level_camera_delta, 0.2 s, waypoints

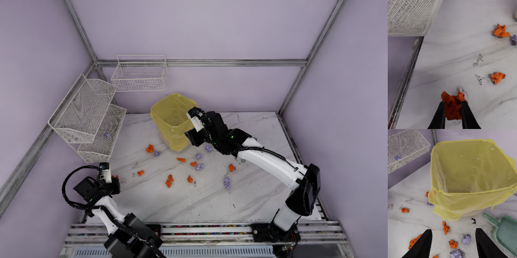R -7 610 482, -56 54 62, 75 1 66, 53. L -385 810 342, -10 65 76, 99 2 11, 16. Camera 904, 0 78 63, 100 0 0

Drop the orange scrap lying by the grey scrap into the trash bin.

R504537471489504491501 L522464508500501495486
